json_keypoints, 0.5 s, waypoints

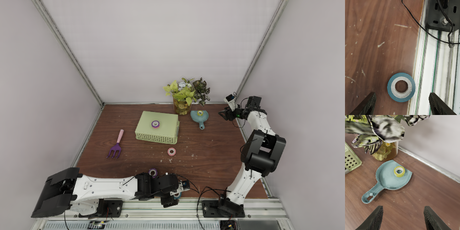R 510 -391 175, 67 49 -56, 60 -80 2, 57. L 65 -70 59, 7 -51 -86, -99 -16 2, 74. Camera -53 -65 796, 65 1 -76, 0 -100 -1
{"right": {"points": [429.5, -449.4, 241.6, 487.1, -360.0, 174.0, 532.9, -421.4, 175.3]}, "left": {"points": [56.5, -8.9, 162.3, 18.4, -77.2, 59.9, 111.2, -61.9, 58.4]}}

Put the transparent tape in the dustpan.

{"right": {"points": [428.4, -450.7, 235.9, 484.5, -361.1, 167.7, 529.9, -421.9, 167.3]}, "left": {"points": [56.7, -7.5, 162.0, 20.5, -76.7, 59.4, 113.4, -60.2, 58.8]}}
